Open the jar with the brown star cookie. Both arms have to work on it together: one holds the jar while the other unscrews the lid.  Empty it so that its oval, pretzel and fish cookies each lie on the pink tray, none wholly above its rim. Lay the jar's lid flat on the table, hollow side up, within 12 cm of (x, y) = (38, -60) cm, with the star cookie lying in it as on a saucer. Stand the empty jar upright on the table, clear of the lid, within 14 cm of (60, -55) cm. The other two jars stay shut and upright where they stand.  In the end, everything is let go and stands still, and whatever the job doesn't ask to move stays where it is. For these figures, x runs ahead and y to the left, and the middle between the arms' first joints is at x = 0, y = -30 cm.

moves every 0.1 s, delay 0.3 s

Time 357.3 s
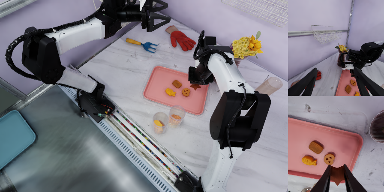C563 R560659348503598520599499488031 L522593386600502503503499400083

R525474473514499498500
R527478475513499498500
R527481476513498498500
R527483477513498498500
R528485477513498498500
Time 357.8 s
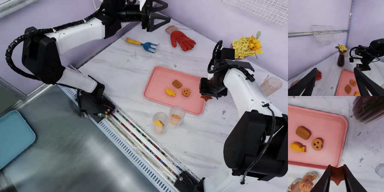C563 R570656332506597523599498483031 L522593386600502503503499400083

R529485479513497498500
R530486481513497498500
R532489484513496497500
R534492487512496497500
R534493490512496497500
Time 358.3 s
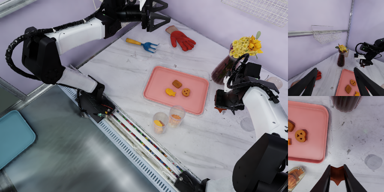C563 R583657319507596528598499478031 L522593386600502503503499400083

R536495494512496496500
R537497495512496496500
R537499496512495496500
R525500500510495497500
R521502501508495498500
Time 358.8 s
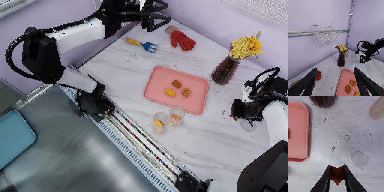C563 R599658312509594534597500475031 L522593386600502503503499400083

R518501502508495498500
R520501502508495498500
R521498501508496497500
R517495504508496497500
R514492506508496497500
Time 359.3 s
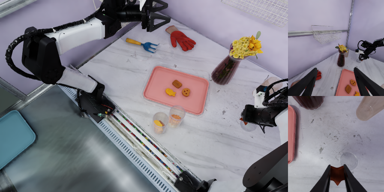C563 R609662309509592537597501475031 L522593386600502503503499400083

R512491507508496497500
R513490507508497496500
R514489508508497496500
R514488508508497496500
R514489508508497496500
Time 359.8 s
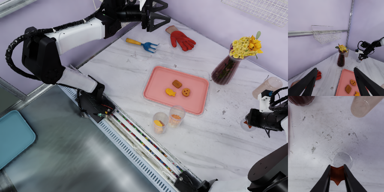C563 R613665307508592538597502475031 L522593386600502503503499400083

R511488508508497496500
R509487509507497496500
R507487509507497496500
R506487509507497497500
R506487509507497497500
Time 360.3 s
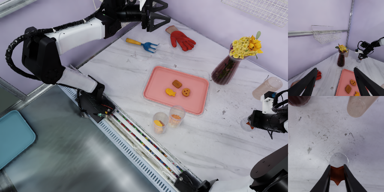C563 R616665306509592539597502475031 L522593386600502503503499400083

R506487509507497497500
R505488508506497497500
R503490506504498497500
R502493504502499498500
R501494502
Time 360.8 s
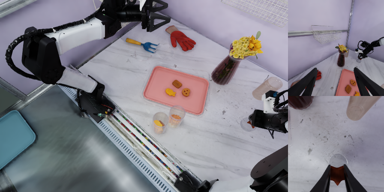C563 R617664308509590543597502477031 L522593386600502503503499400083

R501495501
R500496500
R499497500
R499497500
R499497499
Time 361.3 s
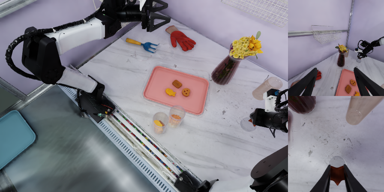C563 R618663309509589545597501478031 L522593386600502503503499400083

hold
hold
R499502499
R499503499
R499502499
R499503499
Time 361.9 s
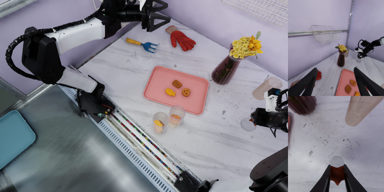C563 R618662309510588546597500478031 L522593386600502503503499400083

R499507499
R500511499
R500511499
R500515499
R498518498
R498520498
R498521498
R499522498
R498523498498501503500
R498523497498500503500
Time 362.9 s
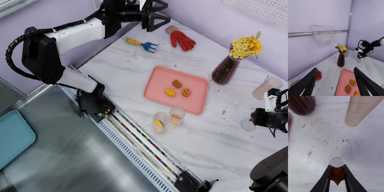C563 R618662309512588547597499478031 L522593386600502503503499400083

R498521497498500503500
R497518498498500503500
R497517498498500503500
R496517498498500503500
R496517497498500503500
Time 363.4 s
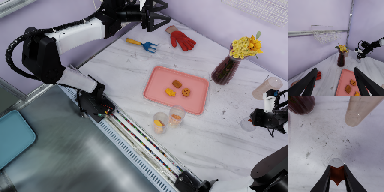C563 R619664310512587547597499478031 L522593386600502503503499400083

R496515497498500503500
R498508499
hold
hold
hold
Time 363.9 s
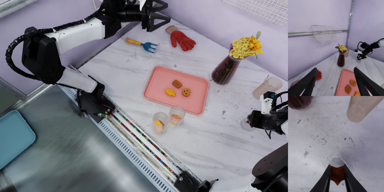C563 R618669309510589545597501478031 L522593386600502503503499400083

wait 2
R500502501
R500505501
R500507501
R499510500
R499510499
R499510499
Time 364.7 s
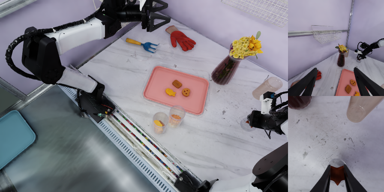C563 R618669309510588546597500478031 L522593386600502503503499400083

R499507500
R499504500
R499502500
R499502499
R499502499499500500514
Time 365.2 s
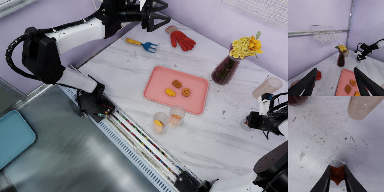C563 R618672309510588545597500478031 L522593386600502503503499400083

R499502499499500501509
R499502499
R499502499
hold
hold
